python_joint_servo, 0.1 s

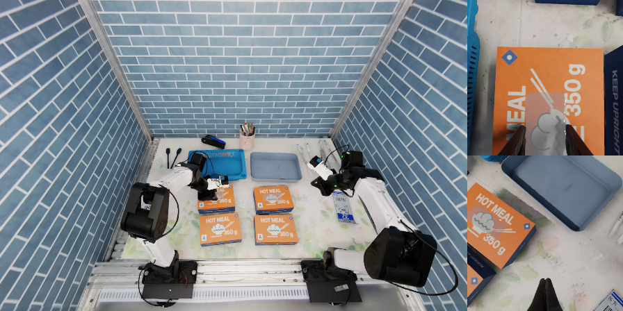R joints -11 74 59 -51 -27 -45, 301 -287 172, 44 36 -82, 64 -77 0, 0. L joints -14 98 63 -43 27 66, 306 146 76, 6 -48 -88, -99 -11 0, 38. Camera -131 69 876, 64 -1 -76, -1 -100 1
right.servo_j([-0.186, 1.296, 1.036, -0.891, -0.467, -0.790])
right.gripper.move(0.000)
left.servo_j([-0.252, 1.713, 1.093, -0.743, 0.464, 1.149])
left.gripper.move(0.038)

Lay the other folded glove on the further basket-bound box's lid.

left.servo_j([-0.256, 1.710, 1.089, -0.745, 0.492, 1.165])
left.gripper.move(0.034)
